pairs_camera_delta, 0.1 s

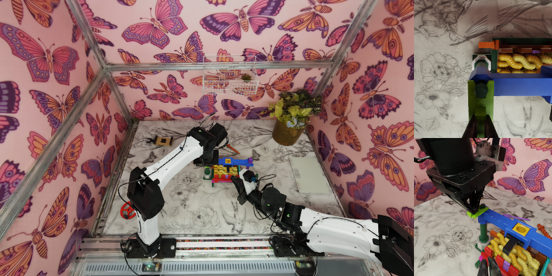R 110 168 734, -64 -48 60, 76 -51 40, 0. L -1 116 811, 3 45 89, 100 2 -4, 10. Camera 885, -2 -63 -78

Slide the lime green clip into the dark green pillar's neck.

L: position x=+0 y=-5 z=+6 rotation rx=+1.6 ry=-0.3 rz=-0.5 grip=-4
